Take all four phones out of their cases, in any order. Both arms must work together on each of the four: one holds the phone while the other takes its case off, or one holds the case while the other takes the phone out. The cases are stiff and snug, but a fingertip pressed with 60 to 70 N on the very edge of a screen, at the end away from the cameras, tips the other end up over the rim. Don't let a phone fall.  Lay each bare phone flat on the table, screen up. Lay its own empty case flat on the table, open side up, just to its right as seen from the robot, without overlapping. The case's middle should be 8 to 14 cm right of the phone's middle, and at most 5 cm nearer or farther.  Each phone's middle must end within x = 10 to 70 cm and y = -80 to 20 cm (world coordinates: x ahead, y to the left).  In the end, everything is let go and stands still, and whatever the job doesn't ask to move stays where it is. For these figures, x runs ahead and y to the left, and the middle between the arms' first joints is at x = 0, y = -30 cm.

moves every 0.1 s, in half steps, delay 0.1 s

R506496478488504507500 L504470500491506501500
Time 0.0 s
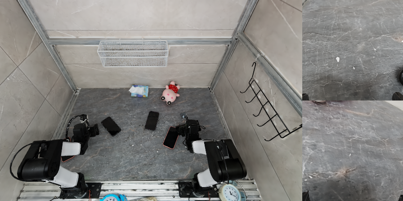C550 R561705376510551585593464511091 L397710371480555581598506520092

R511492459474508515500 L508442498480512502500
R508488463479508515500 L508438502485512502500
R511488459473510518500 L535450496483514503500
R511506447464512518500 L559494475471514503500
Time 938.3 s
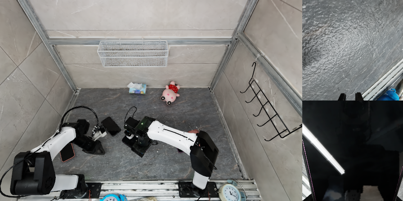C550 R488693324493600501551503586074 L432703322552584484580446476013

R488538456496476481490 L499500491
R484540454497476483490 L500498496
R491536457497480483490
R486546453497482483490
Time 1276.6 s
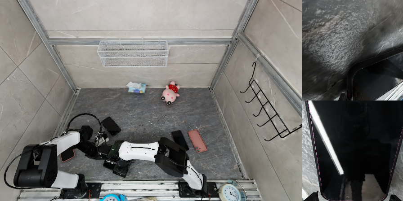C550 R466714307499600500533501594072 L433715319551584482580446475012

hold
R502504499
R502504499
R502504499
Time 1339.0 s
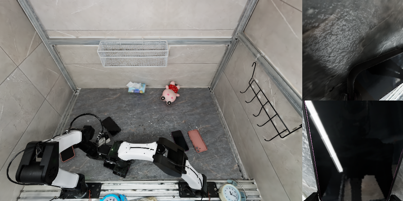C550 R466715307501600499533501594072 L434716318550584478580446474011

R512530497498500492500 L500500493
R512532497498500492500 L500500493
R512530497498500492500 L499500494
R512530497499500491500 L500500496
R512530497499500491500 L500498496
R512530497498500492500 L500498496
R512532497498500492500
R512532497498500492500
R512530497499500491500
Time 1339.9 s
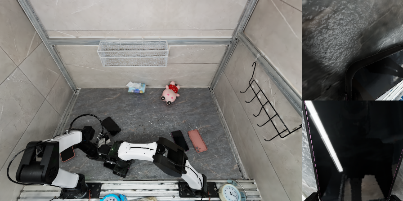C550 R466715307501600499533501594072 L434716317550583476580445475011

R512530497499500491500 L498500504
R512530497499500491500 L498500504
R512530497498500492500 L498500504
R512530497498500492500 L499500503
R512530497498500492500 L499500503
R512530497498500492500
R512530497498500492500
R512530497499500491500
R512530497499500491500
R512530497499500491500
R512530497498500492500
R512530497498500492500
R512530497498500492500
R512530497498500492500
R512530497498500492500
R512530497499500491500
R512532497499500491500
R512530497499500491500 L499496503
R512530497498500492500 L499492503
R512530497498500492500 L498492508503498498500
R512530497498500492500 L499490514504496495500
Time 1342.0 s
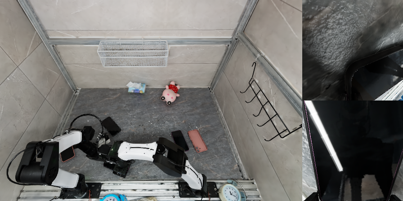C550 R466715307501600499533501594072 L434716317550583477579445474011

R512530497498500492500 L499490519506494494500
R512530497498500492500 L500490516506494494500
R512530497499500491500 L502490515506496494500
R512530497499500491500 L505490513506498494500
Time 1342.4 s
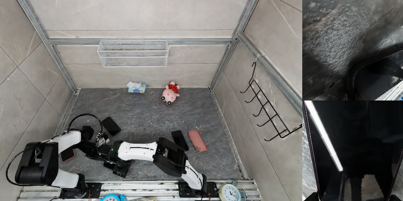C550 R466715307501600499533501594072 L433716318551584479580445475011

R512530497499500491500 L504492511503498494500
R512530497498500492500 L504492511503498494500
R512530497498500492500 L506492510503498494500
R512530497498500492500 L506494510
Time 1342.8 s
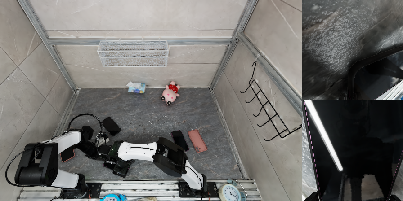C550 R466715307501600499533501594072 L433715318552583480580445476011

R512530497498500492500 L505494509
R512530497498500492500 L502496508
R512530497499500491500 L501498506
R512530497499500491500
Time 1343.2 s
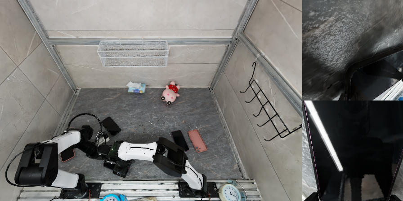C550 R466715307501600499533501594072 L434715319553582481579443475011

R512530497499500491500
R512530497498500492500 L497502499
R512530497498500492500 L496504498497500502500
R512530497498500492500 L498504497
R512530497498500492500 L498506497
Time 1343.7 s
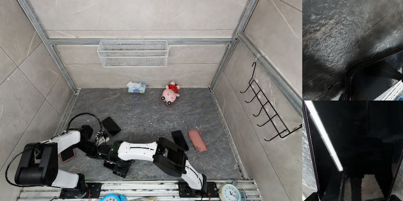C550 R466715307501600499533501594072 L434715319553582481579443475011

R512530497499500491500 L498506497
R512530497499500491500 L498506497
R512530497499500491500 L498506497
R512530497498500492500 L498504497
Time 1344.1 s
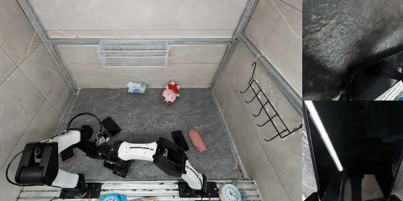C550 R466715307501600499533501594072 L434715319553582481579443475011

R512530497498500492500 L499504498
R512530497498500492500 L499502498
R512530497498500492500
R512530497498500492500
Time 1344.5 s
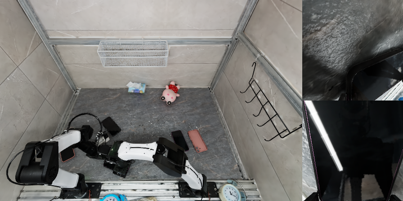C550 R466715307501600499533501594072 L434715319553582480579443476011

R512530497499500491500
R512530497499500491500 L501504495497502502500
R512530497498500492500 L506508490495506503500
R512530497498500492500 L503510489492504502500
R512530497498500492500 L503510489492504502500
R512530497499500491500 L500510488492502502500
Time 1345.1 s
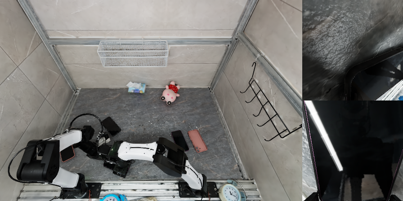C550 R466715307501600499533501594072 L434716318553582477578443476011

R512530497499500491500 L501510486494502501500
R512530497499500491500 L500512477491502501500
R512530497498500492500 L501516467488504503500
R512530497498500492500 L501518469489504502500
R512530497498500492500 L500520472490504503500
R512530497498500492500 L499528475494506506500
R512530497499500491500 L499534478497506506500
R512530497499500491500 L497538479498508508500
R512530497499500491500 L495544480498508508500
R512530497498500492500 L495548480501508509500
R512530497498500492500 L494554482503510512500
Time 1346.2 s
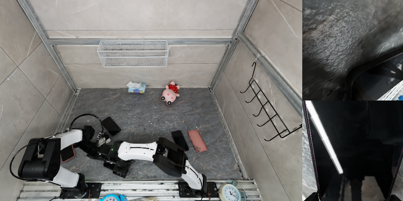C550 R466715307501600499533501594072 L434717318553581476578442477012

R512530497498500492500 L493554483504510511500
R512530497498500492500 L493552488504510511500
R512530497499500491500 L494550490504510511500
R512530497499500491500 L494550490506510510500
R512530497499500491500 L493550488506510510500
R512530497498500492500 L493550488506510510500
R512530497498500492500 L494550490507510512500
R512530497498500492500 L494550490507510512500
R512530497498500492500 L494550490507510512500
R512530497499500491500 L494550490504510511496
R512530497499500491500 L494550490504510511500
R512532497499500491500 L491546489507510512500
R512530497498500492500 L490550483503510512500
R512530497498500492500 L490548487504510511500
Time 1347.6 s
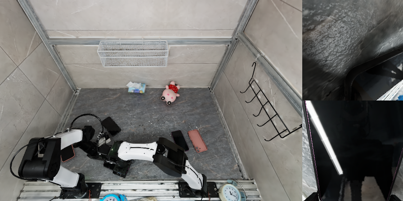C550 R466715307501600499533501594072 L435717318553581475578442476011

R512530497498500492500 L490546487504508511500
R512530497498500492500 L491548484504508511500
R512530497499500491500 L491548484503508512500
R512530497499500491500 L490546487504508511500
R512530497499500491500 L491546489504508511500
R512530497498500492500 L492548486504508511500
R512530497498500492500 L490548487504508511500
R512530497498500492500 L490548487503508512500
R512530497498500492500 L491546489504508511500
R512530497499500491500 L490548487503508512500
R512530497499500491500 L491548484503508512500
R512530497499500491500 L494550482503508510500
R512532497498500492500 L498550480502508508500
R512530497498500492500 L498550485502508508500
R512530497498500492500 L496550486503508510500
R512530497498500492500 L496548486503508510500
R512530497499500491500 L497548488505508509500
R512532497499500491500 L496548486505508509500
R512530497499500491500 L496548486503508510500
R512530497498500492500 L496548486503508510500
R512530497498500492500 L496550486503508510500
R512530497498500492500 L496548486503508510491
R512530497498500492500 L496548486503508510491
R512532497499500491500 L496548486505508509491
